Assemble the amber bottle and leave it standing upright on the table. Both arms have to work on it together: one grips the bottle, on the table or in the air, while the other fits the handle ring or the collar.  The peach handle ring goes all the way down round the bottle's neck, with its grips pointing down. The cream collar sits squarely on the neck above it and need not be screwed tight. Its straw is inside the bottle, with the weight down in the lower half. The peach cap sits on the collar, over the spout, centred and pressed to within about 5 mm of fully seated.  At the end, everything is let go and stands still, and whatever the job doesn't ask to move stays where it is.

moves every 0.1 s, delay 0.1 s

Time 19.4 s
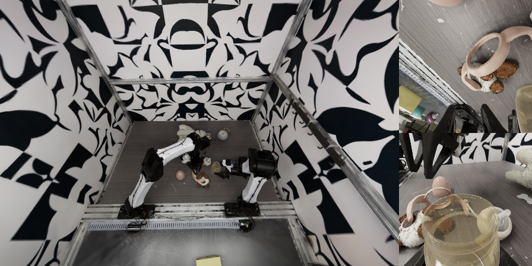C551 R525709346402511519519503598067 L495698333507591460554531578027

L500502500
L499503499499500500500
L497506497
L496508496497500500500
L496513493497499501500
L498514493
L501518491
L504519490
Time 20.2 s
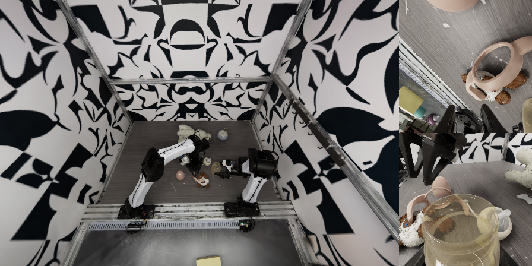C551 R525709346402511519519503598067 L493703331504590456552536578027

L507516491502500496500
L508512492502501495500
L509509494504501495500
L509505494504501495500
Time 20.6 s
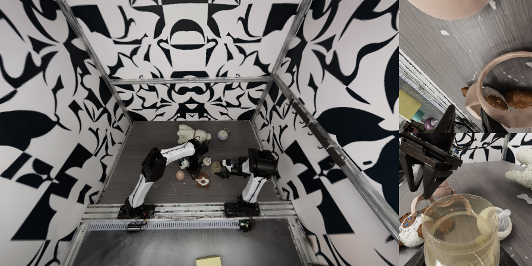C551 R525709346402511519519503598067 L493710329504589455551537578027

L508503493503501495500
L507501493503501495500
L507500493503501496500
L507500493503501496500
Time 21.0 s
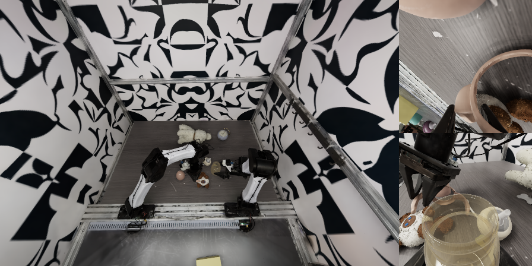C551 R525709346402511519519503598067 L493714328504589455551537578027

L507498494503501495500
L506496495503501496500
L505494496503501496500
L506491497503501496500
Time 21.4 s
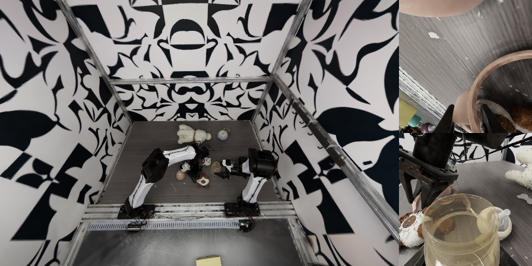C551 R525709346402511519519503598067 L494715327504589455550537578027

L505491497503502496500
L505491497503502496500
L505491497503502496500
L504492497502501496500
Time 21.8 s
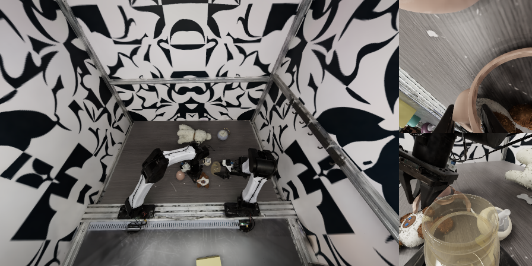C551 R525709346402511519519503598067 L495714327506590457552534578027

L502495498501501497500
hold
hold
hold
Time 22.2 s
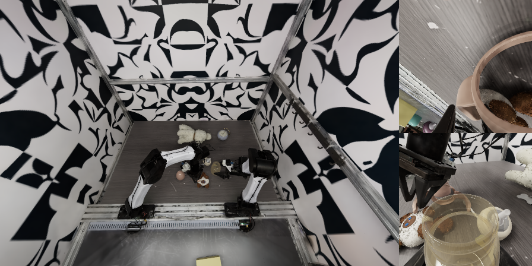C551 R525709346402511519519503598067 L495713326508590458553532579027

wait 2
L500502500499498502500
L500503500499496503500
L501505500499494504495
L501506500499492505495
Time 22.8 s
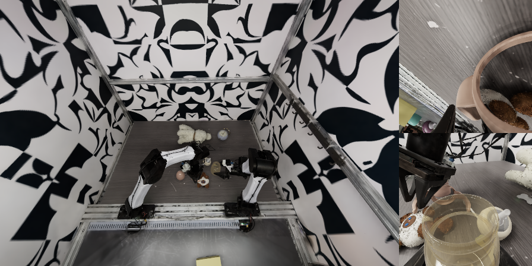C551 R525709346402511519519503598067 L495713326508590458551533579025

L501506500499493504492
L501506500499495503495
L500506500499497502500
L500506499499498502500
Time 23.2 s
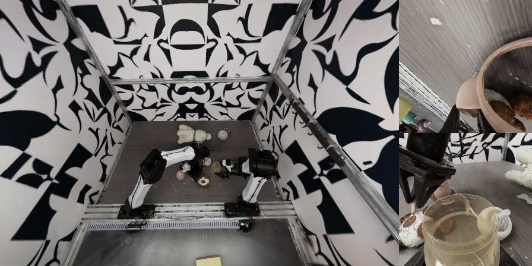C551 R525709346402511519519503598067 L495713327508590458547534582018

L500505499
L500505500
L500505500499499502495
L500505499500499502495
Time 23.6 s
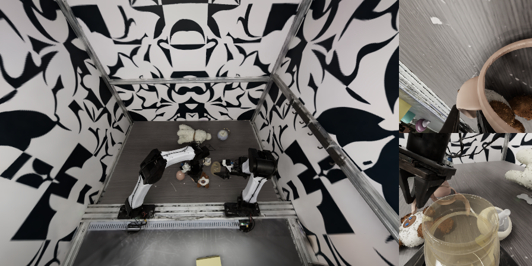C551 R525709346402511519519503598067 L495713326508590458546534582015

L499505500
L500504500
L499503500
L499502500
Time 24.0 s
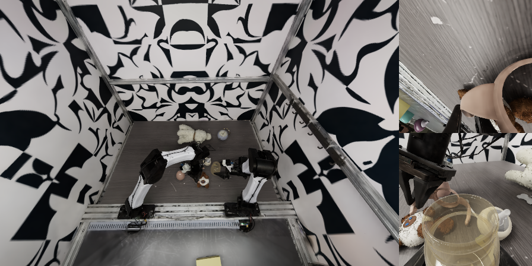C551 R525709346402511519519503598067 L495714326508590457545535582013

L500501500500501500487
L500500501500501500487
L500500501500501500492
L500500500500501500492
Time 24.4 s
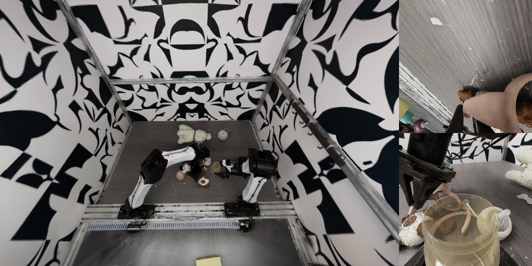C551 R525709346402511519519503598067 L495714326508590457545535582009

L500500500500501500492
L500493501
L500486501
L498477501503504496492
L496470501505507492492
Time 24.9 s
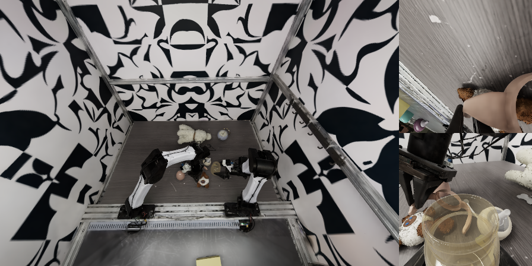C551 R525709346402511519519503598067 L496713327508590458545535582009

L494465502508510487492
L493458504511513483492
L495465505510510485492
L499476505507507489492
